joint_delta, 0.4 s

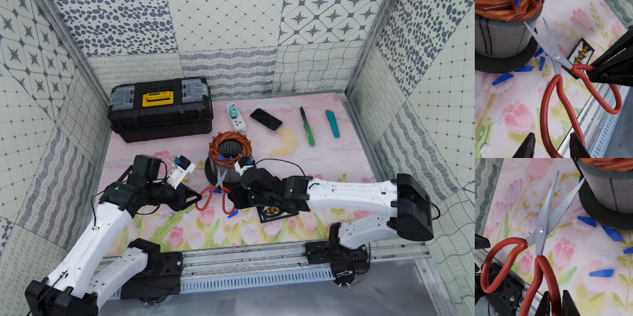R joints 67 72 48 -19 7 53, 159 25 171, 37 63 -68, 31 -78 -55, 9. L joints -22 46 42 -52 34 7, 161 140 188, 20 -71 -67, -68 -60 43, 29. Camera -192 20 930, 54 -2 -84, -7 -100 -2

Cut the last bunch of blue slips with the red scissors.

R500500499500500500491 L451510467586443432495
